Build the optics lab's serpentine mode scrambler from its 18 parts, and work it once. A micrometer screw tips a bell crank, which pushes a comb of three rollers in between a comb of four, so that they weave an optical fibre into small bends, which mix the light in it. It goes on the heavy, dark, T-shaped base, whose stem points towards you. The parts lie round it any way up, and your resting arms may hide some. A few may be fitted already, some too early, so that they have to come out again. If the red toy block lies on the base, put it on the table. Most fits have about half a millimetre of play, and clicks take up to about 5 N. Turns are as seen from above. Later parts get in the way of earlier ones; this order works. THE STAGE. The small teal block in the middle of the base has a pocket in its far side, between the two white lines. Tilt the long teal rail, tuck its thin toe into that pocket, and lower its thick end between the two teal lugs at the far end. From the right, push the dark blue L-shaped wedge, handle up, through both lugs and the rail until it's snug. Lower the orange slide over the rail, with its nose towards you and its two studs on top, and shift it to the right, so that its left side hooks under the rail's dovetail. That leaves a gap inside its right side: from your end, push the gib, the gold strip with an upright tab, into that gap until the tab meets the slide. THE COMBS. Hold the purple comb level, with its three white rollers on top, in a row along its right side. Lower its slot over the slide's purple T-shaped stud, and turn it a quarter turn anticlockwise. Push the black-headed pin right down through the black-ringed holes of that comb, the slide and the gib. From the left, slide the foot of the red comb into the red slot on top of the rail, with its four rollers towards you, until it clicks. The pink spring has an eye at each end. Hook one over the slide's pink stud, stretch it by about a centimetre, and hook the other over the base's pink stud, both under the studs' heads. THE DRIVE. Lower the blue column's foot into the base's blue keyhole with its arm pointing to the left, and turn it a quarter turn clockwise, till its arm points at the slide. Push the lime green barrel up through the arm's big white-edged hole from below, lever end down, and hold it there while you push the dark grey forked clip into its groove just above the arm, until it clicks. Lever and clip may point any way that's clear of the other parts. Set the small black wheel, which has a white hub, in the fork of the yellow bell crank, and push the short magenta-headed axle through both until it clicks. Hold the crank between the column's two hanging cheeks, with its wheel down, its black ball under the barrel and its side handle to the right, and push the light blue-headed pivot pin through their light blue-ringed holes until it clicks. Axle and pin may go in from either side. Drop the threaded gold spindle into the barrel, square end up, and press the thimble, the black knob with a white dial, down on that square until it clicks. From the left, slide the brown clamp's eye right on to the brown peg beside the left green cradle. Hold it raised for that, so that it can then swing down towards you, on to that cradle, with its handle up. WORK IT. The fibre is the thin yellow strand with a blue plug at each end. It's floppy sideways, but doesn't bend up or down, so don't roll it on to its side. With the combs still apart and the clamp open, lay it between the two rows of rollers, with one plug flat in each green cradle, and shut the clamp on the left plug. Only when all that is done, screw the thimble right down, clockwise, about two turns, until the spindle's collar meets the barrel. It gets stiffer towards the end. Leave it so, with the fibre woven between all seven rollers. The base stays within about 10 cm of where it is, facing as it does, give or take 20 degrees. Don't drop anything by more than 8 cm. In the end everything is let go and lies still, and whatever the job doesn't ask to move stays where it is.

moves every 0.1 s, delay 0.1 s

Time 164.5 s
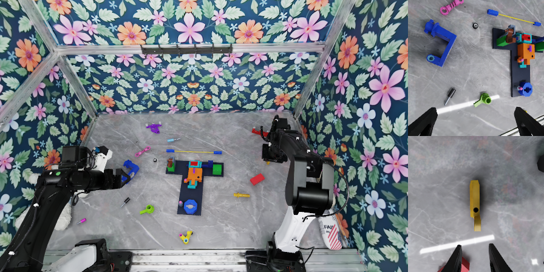C551 R570704381504596527598501482032 L418677345536583543593465490091

L504491503505503498500
L504491503505503498500
L503491503505502499500
L502493503504502499500
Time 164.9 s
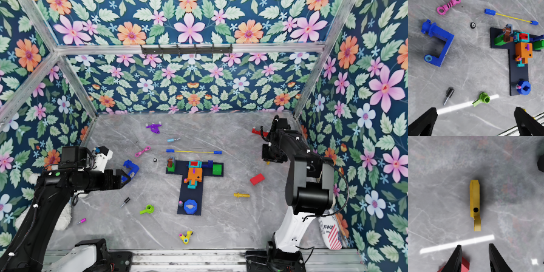C551 R570704381504596527598501482032 L419676344538582543592464487091

L501495504503501500500
L500496504
L500497504
L500497503
